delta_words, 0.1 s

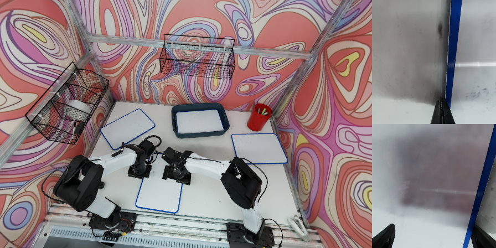R -33 858 323, -21 98 3, 97 21 -14, 90. L -206 867 340, -8 100 0, 99 8 -14, 0. Camera 881, 2 78 63, 100 -3 0

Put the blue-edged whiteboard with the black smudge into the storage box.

R left 19 up 10 away 3 tipaway 1 ccw 1 tipleft 11 open 1 L right 14 up 2 near 1 cw 1 tipright 4
